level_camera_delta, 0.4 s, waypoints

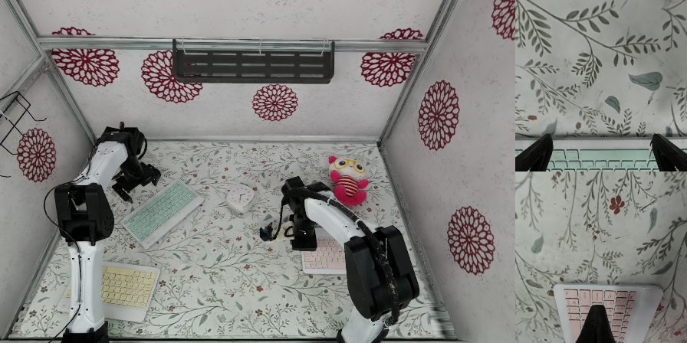R 128 818 394, 1 100 -1, -1 1 100, 0. L -386 845 603, -3 100 3, 66 0 75, 93. Camera 881, 1 77 63, 100 -1 0

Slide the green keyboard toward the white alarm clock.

R500500500 L500533500499500500501
